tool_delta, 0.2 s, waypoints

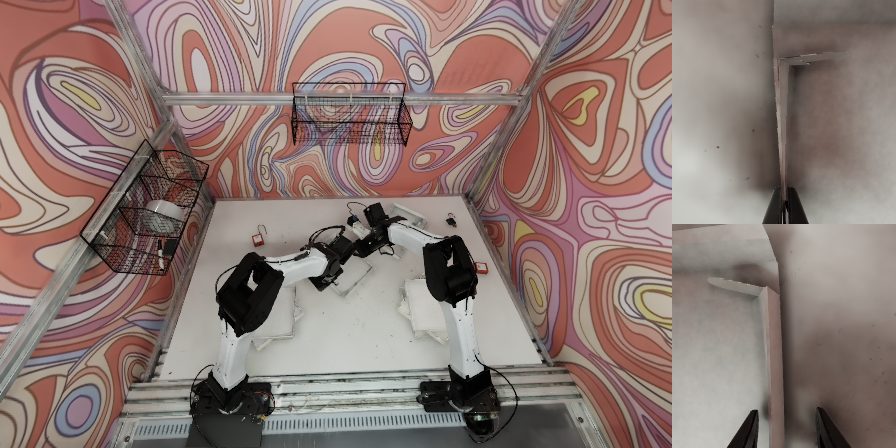R 89 851 585, -41 88 23, 73 17 66, 37. L -35 851 470, -11 93 34, 75 -15 65, 5. Camera 871, 1 77 64, 100 -1 0

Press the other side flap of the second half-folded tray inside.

R500500499500500500499 L500500500500500500495
